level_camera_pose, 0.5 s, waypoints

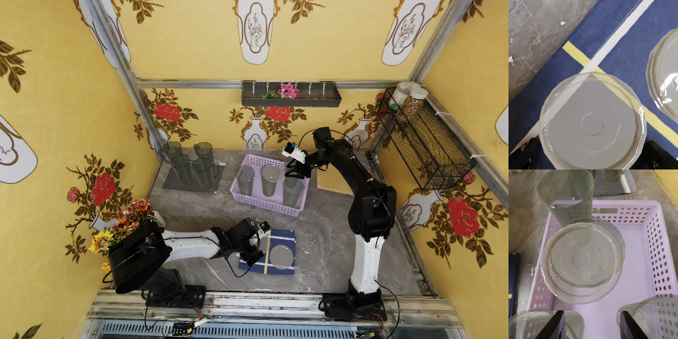R 135 698 563, -71 68 16, 26 5 96, 47. L -10 859 311, 43 86 27, 53 0 -85, 88. Camera 883, -1 78 63, 100 1 0
R534674391429568516526505596047 L498715328543586527553500415088

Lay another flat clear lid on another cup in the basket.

R527670385444573540561503579090 L498715328543586527553500415075
